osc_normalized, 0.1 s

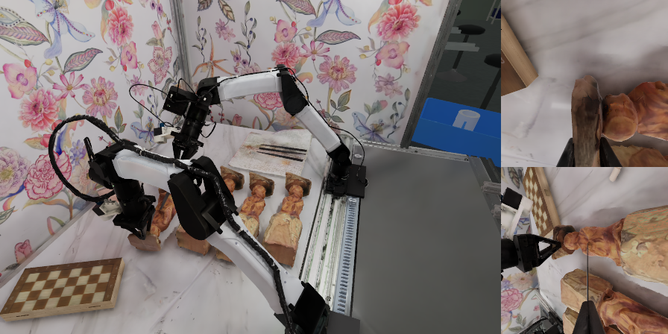R 460 0 162, 12 67 -73, 0 -74 -67, 1. L 466 198 75, -2 -1 -100, 15 -99 0, 23. Camera 11 595 675, 28 -75 -59, -94 -34 -1

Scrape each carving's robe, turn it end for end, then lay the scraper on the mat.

[-0.001, -0.072, 0.008, -0.004, 0.008, -0.032, 1.00, 0.000, 0.000, 0.000, 0.000, 0.000, 0.000, 1.00]
